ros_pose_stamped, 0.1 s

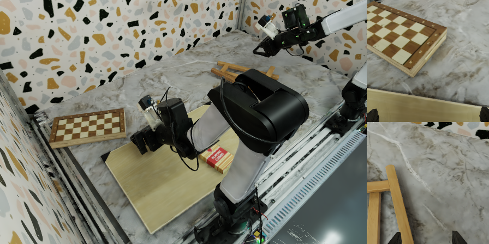R 409 -280 121, 81 9 -58, 20 -97 13, 49. L 360 322 67, 87 12 -48, 12 -99 -2, 95. Camera -136 583 637, 55 -46 -70, -64 -77 0
right_pose: {position: {x: 0.4088, y: -0.2804, z: 0.1206}, orientation: {x: 0.880, y: 0.119, z: 0.459, w: 0.010}}
right_gripper: {position: 0.0488}
left_pose: {position: {x: 0.3600, y: 0.3221, z: 0.0673}, orientation: {x: -0.858, y: -0.046, z: -0.510, w: 0.041}}
left_gripper: {position: 0.0950}

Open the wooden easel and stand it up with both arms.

right_pose: {position: {x: 0.4011, y: -0.2694, z: 0.0898}, orientation: {x: 0.941, y: 0.193, z: 0.277, w: -0.007}}
right_gripper: {position: 0.0477}
